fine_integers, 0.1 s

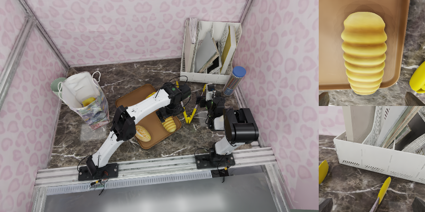R 372 -315 105, 97 4 -24, 5 -100 5, 93. L 237 -92 93, -2 1 -100, 40 -92 -2, 92. Camera -176 -10 979, 48 -3 -88, -9 -100 -2
37224,-31523,10481,24658,1105,19364,9260,23714,-9189,9251,-30607,-6422,196,9201

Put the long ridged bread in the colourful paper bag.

37232,-31520,10501,24655,1097,19375,9260,23801,-9043,9180,-30583,-6397,122,9260
